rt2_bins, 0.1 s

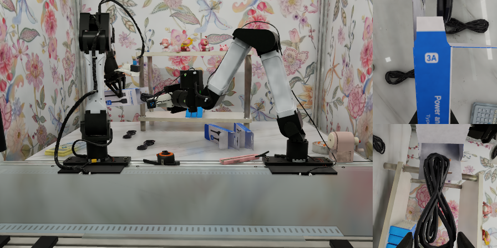R 265 113 186, 85 53 -3, -5 13 99, 45. L 321 297 188, 0 -31 -95, -98 20 -6, 21. Camera -1071 -17 333, 98 4 -19, 4 -100 -1

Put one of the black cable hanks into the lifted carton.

0 128 128 128 128 128 129 162 128 128 128 128 128 128 201
